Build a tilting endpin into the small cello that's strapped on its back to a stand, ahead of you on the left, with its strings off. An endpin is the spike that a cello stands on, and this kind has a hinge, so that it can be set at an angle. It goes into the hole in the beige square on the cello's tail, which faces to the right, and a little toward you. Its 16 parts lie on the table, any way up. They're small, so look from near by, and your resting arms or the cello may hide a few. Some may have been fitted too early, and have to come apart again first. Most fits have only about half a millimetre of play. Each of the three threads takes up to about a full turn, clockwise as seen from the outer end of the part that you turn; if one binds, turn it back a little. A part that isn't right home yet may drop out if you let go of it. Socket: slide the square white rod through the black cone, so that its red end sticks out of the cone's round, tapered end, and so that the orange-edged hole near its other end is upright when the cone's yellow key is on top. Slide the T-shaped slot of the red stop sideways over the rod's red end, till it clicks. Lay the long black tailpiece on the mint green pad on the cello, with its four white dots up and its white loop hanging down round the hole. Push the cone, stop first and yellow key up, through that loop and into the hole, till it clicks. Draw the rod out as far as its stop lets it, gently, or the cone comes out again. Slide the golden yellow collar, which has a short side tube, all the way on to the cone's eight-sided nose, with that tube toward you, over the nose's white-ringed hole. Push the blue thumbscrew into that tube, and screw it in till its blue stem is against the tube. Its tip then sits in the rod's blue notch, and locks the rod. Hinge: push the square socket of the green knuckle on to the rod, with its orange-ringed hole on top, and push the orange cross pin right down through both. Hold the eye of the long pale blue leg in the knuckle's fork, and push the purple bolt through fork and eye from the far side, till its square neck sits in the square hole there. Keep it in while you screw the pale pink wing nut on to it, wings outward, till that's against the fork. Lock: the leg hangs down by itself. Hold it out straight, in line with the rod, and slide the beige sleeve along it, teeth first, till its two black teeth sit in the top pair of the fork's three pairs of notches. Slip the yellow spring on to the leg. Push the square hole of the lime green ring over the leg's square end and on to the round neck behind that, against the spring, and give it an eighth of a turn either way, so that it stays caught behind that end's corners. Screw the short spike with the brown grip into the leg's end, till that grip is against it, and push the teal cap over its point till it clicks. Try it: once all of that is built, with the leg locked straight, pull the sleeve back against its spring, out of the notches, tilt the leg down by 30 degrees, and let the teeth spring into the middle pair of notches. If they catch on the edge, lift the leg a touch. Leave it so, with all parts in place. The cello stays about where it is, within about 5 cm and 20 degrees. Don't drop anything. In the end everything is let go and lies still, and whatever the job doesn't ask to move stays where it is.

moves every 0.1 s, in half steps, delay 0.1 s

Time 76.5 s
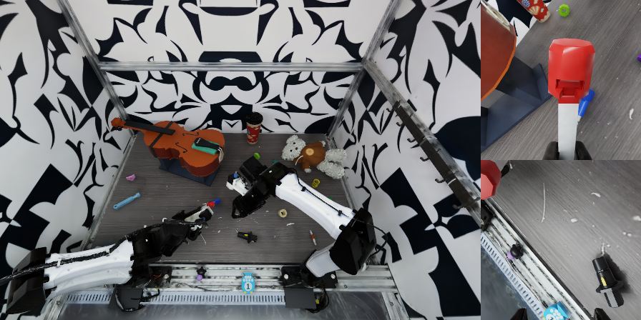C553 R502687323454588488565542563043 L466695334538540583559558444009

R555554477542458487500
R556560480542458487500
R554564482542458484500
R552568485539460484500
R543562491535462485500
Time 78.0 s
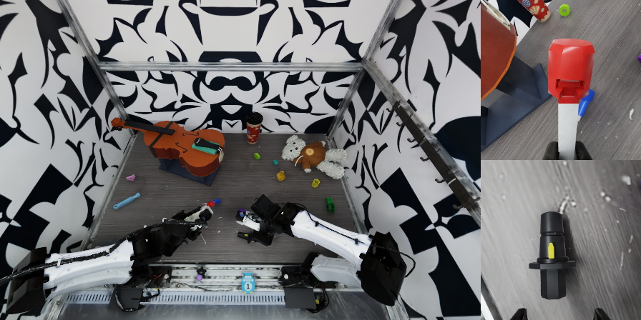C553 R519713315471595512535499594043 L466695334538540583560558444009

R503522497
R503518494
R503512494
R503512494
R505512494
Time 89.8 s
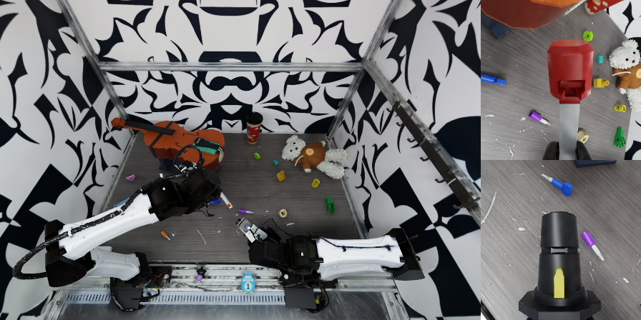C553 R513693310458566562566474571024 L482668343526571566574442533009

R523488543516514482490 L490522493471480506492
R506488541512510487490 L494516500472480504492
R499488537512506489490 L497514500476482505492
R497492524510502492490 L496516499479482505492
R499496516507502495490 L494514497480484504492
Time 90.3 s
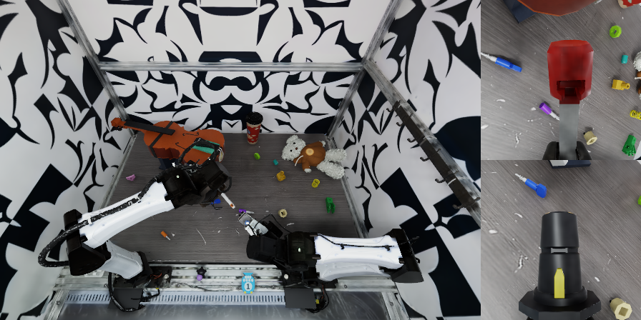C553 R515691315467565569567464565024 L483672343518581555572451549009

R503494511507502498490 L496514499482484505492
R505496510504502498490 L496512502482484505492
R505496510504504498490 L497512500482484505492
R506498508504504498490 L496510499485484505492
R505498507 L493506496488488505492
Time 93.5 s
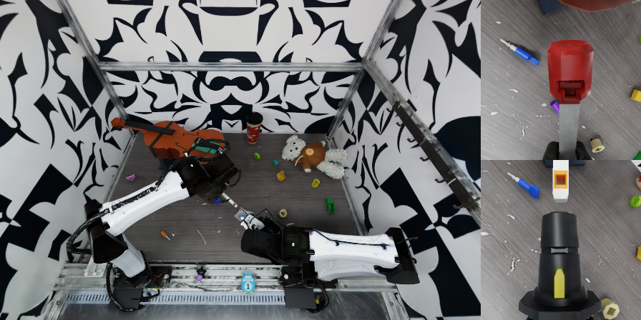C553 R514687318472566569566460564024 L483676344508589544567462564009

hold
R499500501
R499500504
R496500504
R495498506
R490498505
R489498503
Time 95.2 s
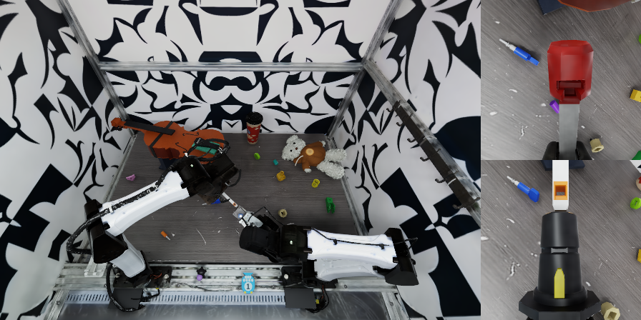C553 R513687319472566570566461564024 L483676344508589545567462564009

hold
R499500501
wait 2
R499500501
R499500501
R496498502501500501490 L501500499
R494496503 L503500497500502500492
R490494505502500504490 L505500494499502499492
R488492508 L507502493497504497492
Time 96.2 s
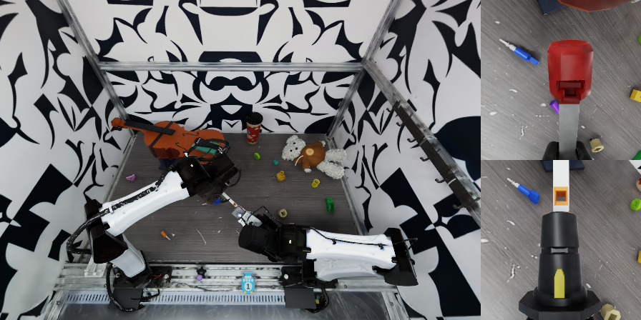C553 R512687320472566570566461564024 L483676344508589545567462564009

R485488511503502506490 L510502492496504496492
R482484511503502508490 L512504489496504496492
R478482510503500511490 L515504486494506495492
R479482508503500511490 L515504486494506495492
R478480510503500511490 L515504486494506495492
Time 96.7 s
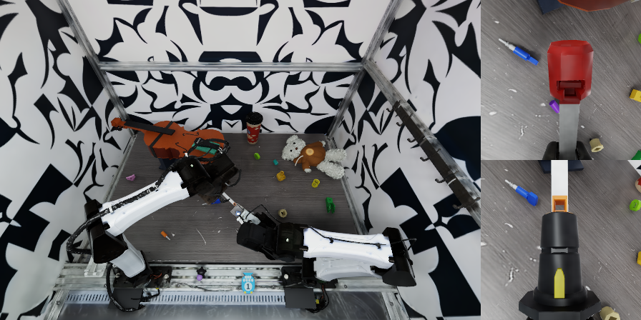C553 R511687321473566570567461563024 L483676344509589544567462564009

R477480511505500510490 L514506488496506496492
R475480513505500510490 L512504489496504496492
R477480511505500510490 L512506487496506496492
R474478511503500511490 L512506487494506495492
R472478513503500511490 L513506485494506495492
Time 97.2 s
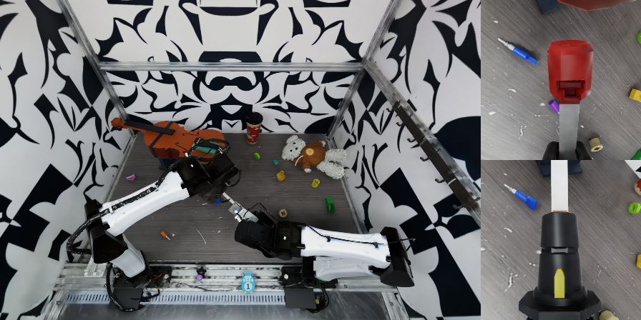C553 R510686322473566570567460563024 L483676344508589545567461564009

R470476513503498511490 L513506485493506493492
R467476516505498512490 L515506484493506493492
R464474519505498512490 L516506482493506493492
R463474518505498512490 L517506481493506493492
R500500500500500500490 L500500500500500500492
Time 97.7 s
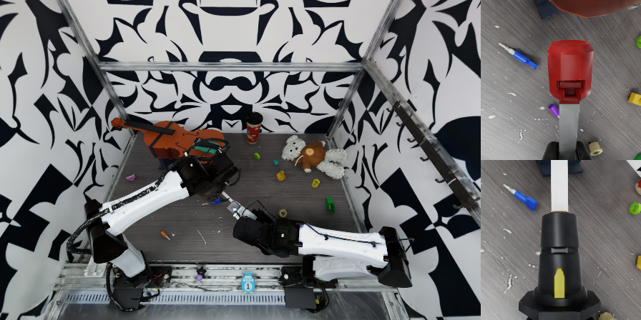C553 R509686324474567570566460563024 L482676346507588546566461564009

R500500500 L500500500
hold
L503500497
R496496502503500503490 L508502494
R492492503505500507490 L512504489496504496492
R488490508508500510490 L518506486494506495492
R483486509509500514490 L523508483491506492492
R479482511512498516490 L526508480491508492492
R475478513514498518490 L531510477490510491492
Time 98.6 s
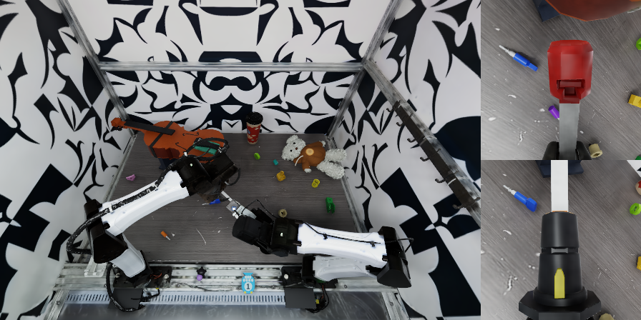C553 R509686324473567570567461563024 L482676346507588546566461564009

R472474516515498522490 L534512474488510489492
R470472519515500519490 L534512474488510489492
R464468522514500518490 L537512474487510488492
R463468523514500518490 L537512474487510488492
R459466525512500519490 L537512474487510488492
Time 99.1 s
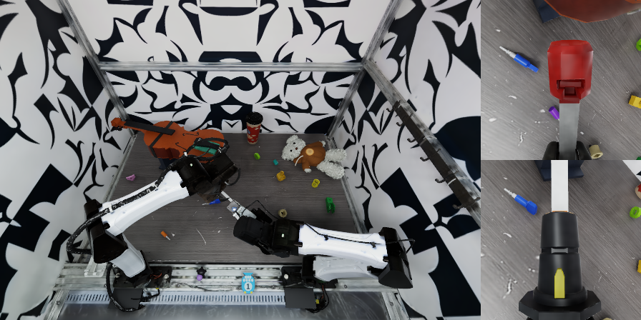C553 R508687324472565570566460563024 L481676346506588547566462564009

R457464526512500519490 L538512473487512488492
R455462526512500519490 L541512470487512488492
R452460527509500519490 L542512468485514487492
R450458528509500519490 L545512465485514487492
R452458527511500521490 L546514464484514485492
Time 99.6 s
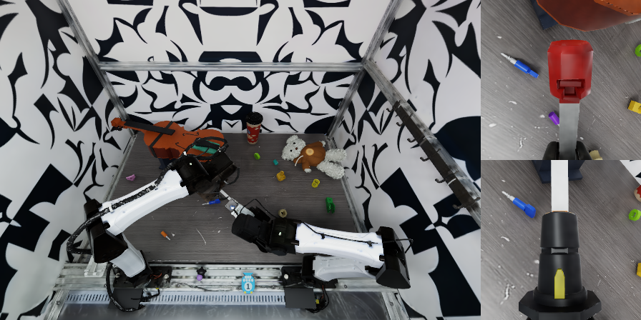C553 R507687326473565571566459563024 L480675348504587548566461564009

R453456522511500521490 L549514461482516484492
R456456519512498522490 L552514458482516484492
R456456519512498522490 L552514458481516483492
R457456518512498522490 L553514456481516483492
R457456518512498522490 L553516456481516483492
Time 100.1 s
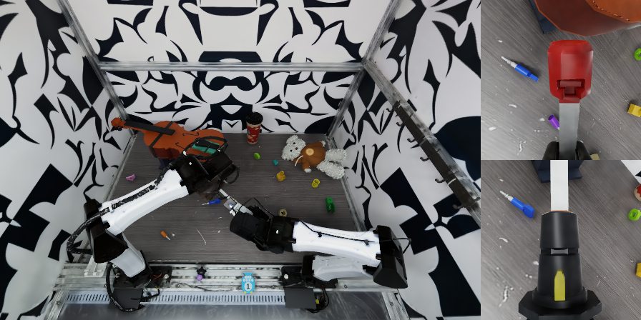C553 R507687327474566571566459563024 L479675348503587549566461565009

R457456518512498522490 L553514456481516483492
R457456518511498523490 L553514456481516483492
R457456518512498522490 L553516456481516483492
R461460513511498521490 L553514456481516483492
R466464507509498519490 L553516456481516483492
R472466504509498519490 L553516456481516483492
R479470503509498517490 L553516456481516483492
R484474499508498515490 L553514456481516483492
R490480496506498514490 L552514458481516483492
R494484495506500514490 L552516458482516484492
R495488493506500511490 L547514459484516485492
R500492492505500510490 L545514462484514485492
R502496491505502510490 L542514465485514487492
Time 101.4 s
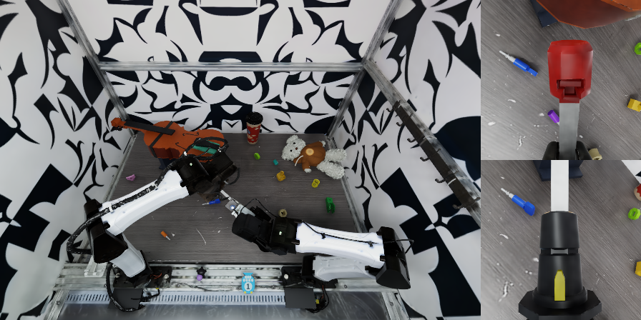C553 R508687326473565570565459563024 L481676347506588547566461564009

R508502491503502506490 L534512471487510488492
R515510489 L522510482491506492492
R518514489503502500490 L519508485491506492492
R519514488501502499490 L515504486493504493492
R522514488 L511500491493504493492
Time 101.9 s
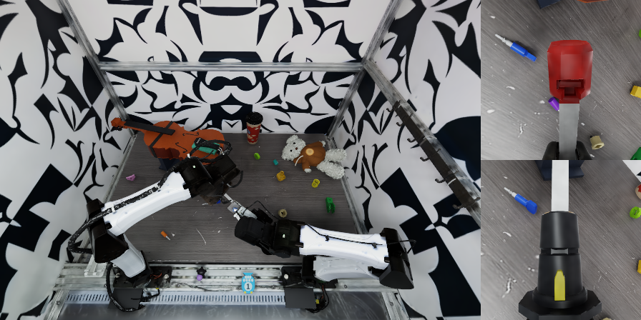C553 R509687324471565570566460564024 L485677344510589544568462563009

R523518489501504496490 L507498493496502496492
R523516486 L504498496
R523512486501504496490 L500496500
R525510485501504493490 L497494503
R526510486501504493490 L495494506
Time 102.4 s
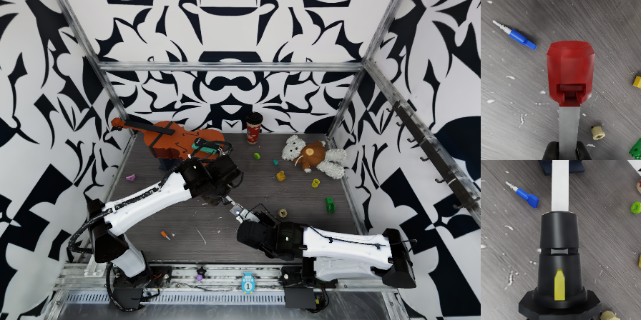C553 R511688322472566570566461564024 L487678342514591540568462563009

R528508484501506493490 L492494509
R529506483500504492490 L489494512506496503492
R530504481500504492490 L488492513506496503492
R532504483500504492490 L488492513507496504492
R533504481500504492490 L487492515507494504492
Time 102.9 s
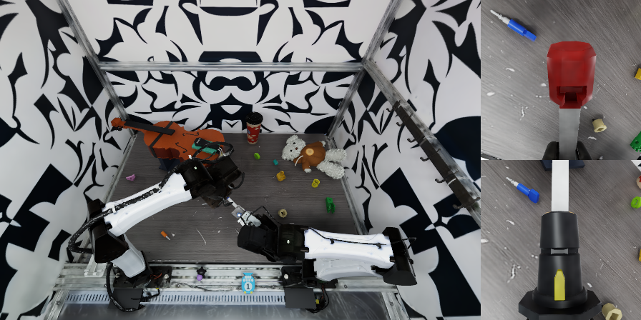C553 R512688319473567569567461563024 L489678340516591537569463562009

R534504480499504489490 L484492518507494504492
R536502478499504489490 L483492519507494504492
R537502480499504489490 L480492522509492505492
R537504480499504489490 L476492527510490507492
R539504481499504489490 L473492530512490508492
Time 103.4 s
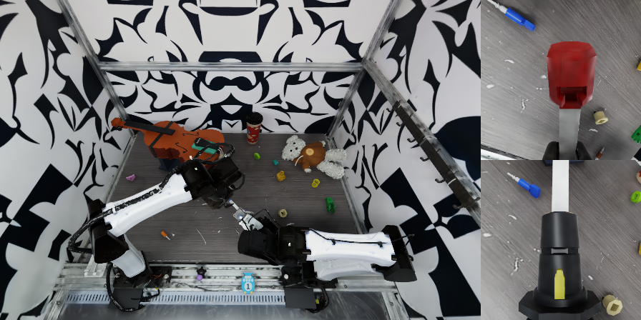C553 R514687317474568569568462563024 L491678338519592534570463561009

R540504480499504486490 L471490533513488509492
R540504480499504486490 L469490534515488511492
R539506484499504486490 L467490537516486512492
R535508488499502489490 L462494542516484512492
R532512491499502489490 L460494542518484513492
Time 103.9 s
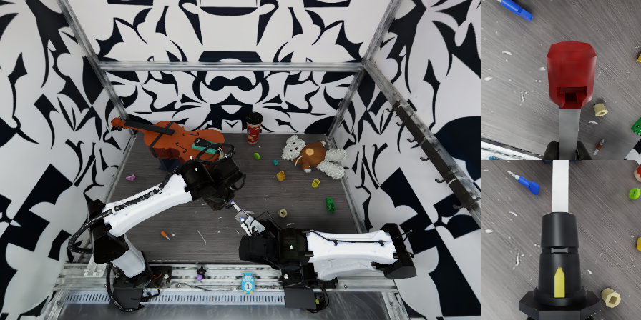C553 R515686314475568569569462562024 L492678336522592532570463561009

R531512493498502487490 L458494543518484513492
R531512493498502487490 L458494543518484513492
R531512493498502487490 L458494543518484513492
R531512493498502487490 L458494543518484513492
R531512493498502487490 L458494543518484513492
R525512496499500489490 L460496542518484513492
R521510500501500490490 L461496540516484515492
R517510505502500491490 L461496540515484513492
R515510508502500491490 L462496539515486513492
R510510509504500493490 L465498536515486513492
R506510511504500496490 L466498531513488512492
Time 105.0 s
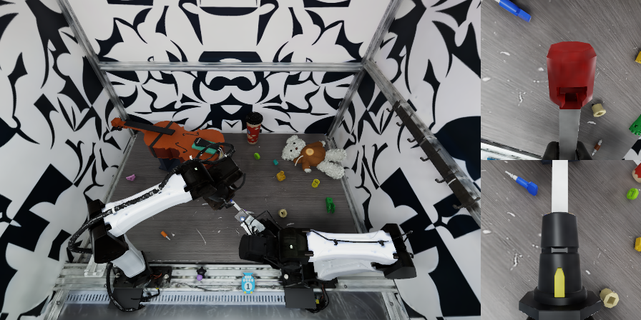C553 R515685315476567570569462561024 L492678337522592533570462561009

R501510511506498497490 L467500527513488512492
R498510511506498497490 L469500526512490514492
R495508512506498500490 L473502521511490512492
R492506512506498500490 L477502517509492511492
R488506513506498503490 L479502514509494511492
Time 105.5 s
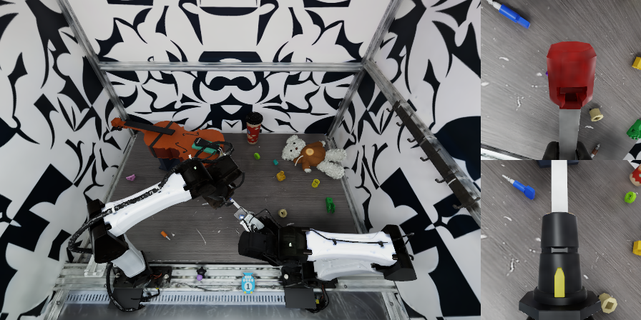C553 R514685317475566571569461561024 L491677339521591535569461561009

R485504514506498503490 L482504511508494510492
R484504515506498505490 L485504508506496508492
R481502515507498507490 L489504503503498506492
R478502515507498507490 L492506500502498507492
R478500515507498507490 L493506499
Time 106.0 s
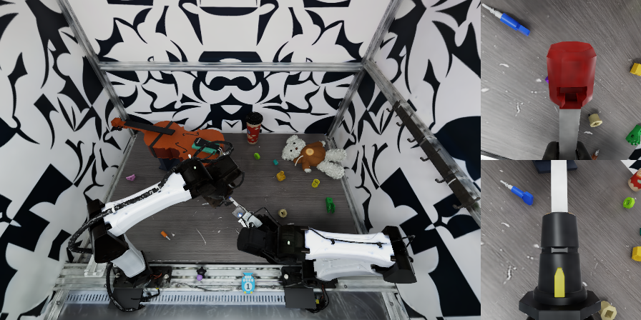C553 R513686320474564572569460560024 L490677340519591537568461561009

R481500512505498507490 L494506497
R479498511505500507490 L494506497
R478498512505500507490 L494506497
R481498509503500506490 L494506497
R479496511503500506490 L497506497
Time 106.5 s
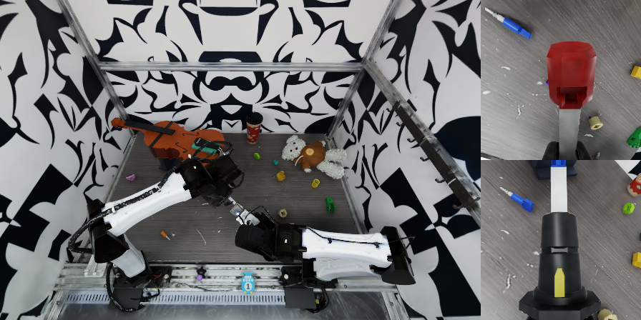C553 R511686322473563573569459560024 L489677340517591538568461562009

R479494511503500506490 L498506496
R481492509502500507490 L500506497
R479490511502500507490 L501506496
R478490512 L504504496
R479490511 L504504496
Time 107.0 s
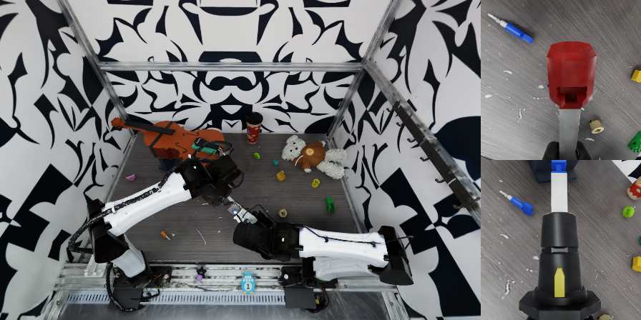C553 R509686323473562574569459560024 L488677341516591539568462562009

R485492508500500506490 L500504500
R500500500500500500490 L500500500500500500492
L500500500
hold
hold
L500500500500500500525
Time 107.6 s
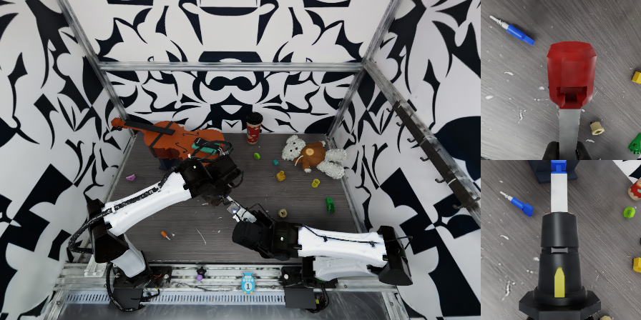C553 R509686323473563573568459560024 L488677341515591539568462562009

L500500500500500500525
L500500500500500500519
L494500503
L491484498
L488468489
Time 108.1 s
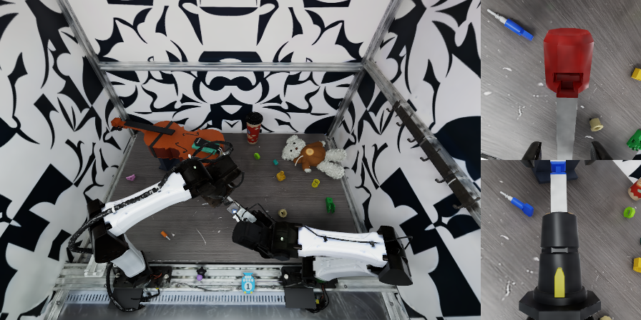C553 R509686323473563573568459560024 L489677340517591538568461562032

L484456482
L478454477500498506500
L475472483500498508500
L475488489499498510500
L476502494499498510500
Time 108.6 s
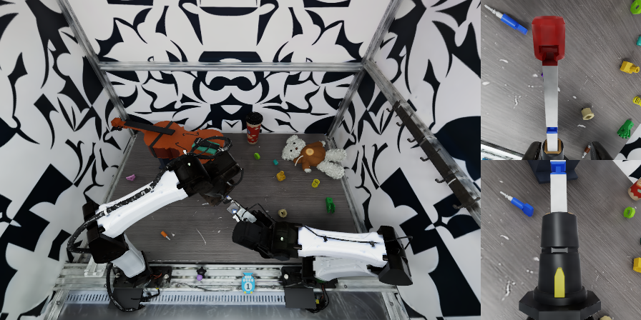C553 R509686323473563573568459560024 L490669338520590538567459562032

L479502497500498508500
L482500500502498507500
L483500501502498507500
L485500502502498507500
L487498502
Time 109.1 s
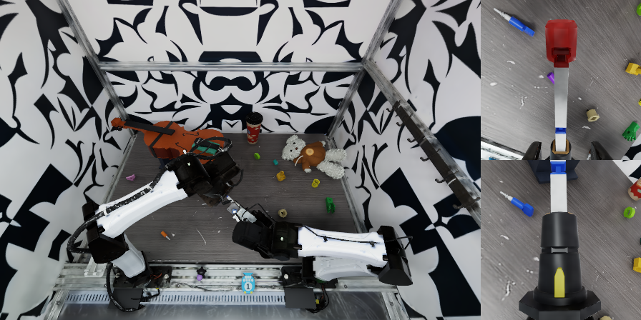C553 R509686323473563573568459560024 L488670337517591538568462562032

L493498502
L497496503
L499496501
hold
hold
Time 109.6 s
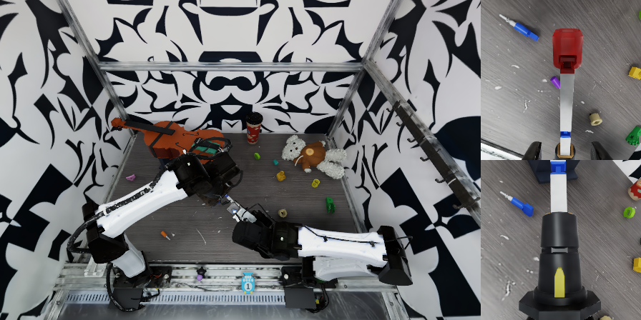C553 R509686323473563573568459560024 L487670337515591538569463562032

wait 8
L497494506513510501500
L496490510524518503500
L497490519536526505500
L501492523542530511500
R530502500492498490490 L509496529542530511500
R561504498485494484490 L513498533540528512500
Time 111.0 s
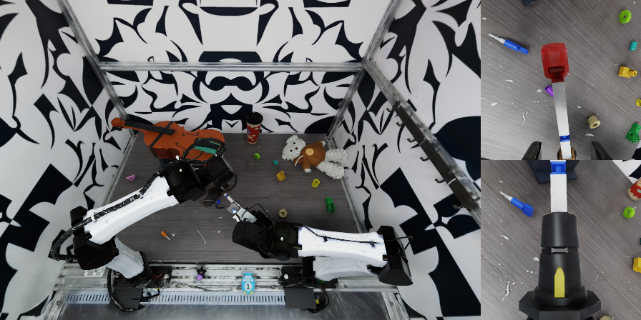C553 R509686324474563573568458560024 L485668339518585549575456549032

R576504496481492480490 L516498533536524511500
R584506484473486476490 L519496533539522511500
R582516475467482473490 L520496534540522512500
R569520471467480473490 L517498532536518511500
R568522470460476475490 L520498537540518512500
